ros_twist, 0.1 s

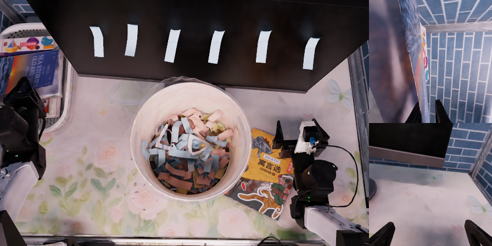R 364 -309 112, 98 1 -21, 3 -99 10, 89. L 456 432 172, 93 25 -26, 26 3 97, 16. Camera 154 -1 938, 25 1 -97, 1 -100 0

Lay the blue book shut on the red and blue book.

right_twist: {linear: {x: 0.000, y: 0.000, z: 0.000}, angular: {x: 0.00, y: 0.00, z: 0.00}}
right_gripper: {position: 0.089}
left_twist: {linear: {x: 0.000, y: 0.000, z: 0.000}, angular: {x: 0.00, y: 0.00, z: 0.00}}
left_gripper: {position: 0.016}
